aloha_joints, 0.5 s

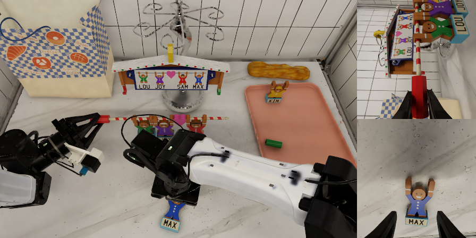R joints 56 111 85 -61 1 69, 210 3 70, 5 2 -100, -22 -98 -3, 56. L joints 7 102 25 77 54 87, 374 207 154, 67 -74 0, -4 -4 -100, 20. Camera 4 5 714, 56 -1 -83, -1 -100 1
[0.115, 1.788, 0.435, 1.344, 0.944, 1.518, 0.21, 0.979, 1.945, 1.484, -1.066, 0.024, 1.198, 0.60]

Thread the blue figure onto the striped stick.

[0.115, 1.788, 0.435, 1.344, 0.944, 1.518, 0.00, 0.947, 1.996, 1.522, -1.150, -0.159, 1.199, 0.62]
